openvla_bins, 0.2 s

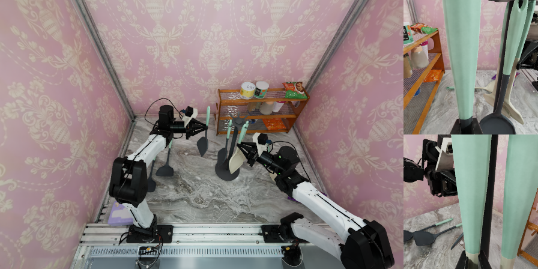R 166 44 719, -79 -47 39, 61 -61 51, 11. L 15 -34 774, 100 -1 10, 7 78 -63, 11. Camera 877, -1 -63 -78

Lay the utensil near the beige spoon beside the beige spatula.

123 131 124 129 142 145 0 128 128 128 127 128 127 0
